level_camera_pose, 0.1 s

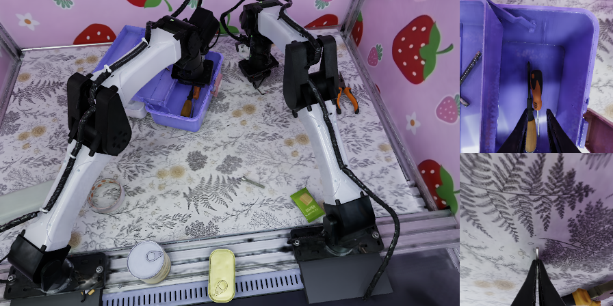R 85 684 645, 0 100 0, 88 0 48, 4. L -96 631 603, -1 93 37, 98 7 -16, 26. Camera 697, 0 86 50, 100 0 0
R521671411500600500588500548004 L476658401499593537598507484026

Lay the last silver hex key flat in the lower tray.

R521669411501600500588500548000 L475642399505591542597506476026
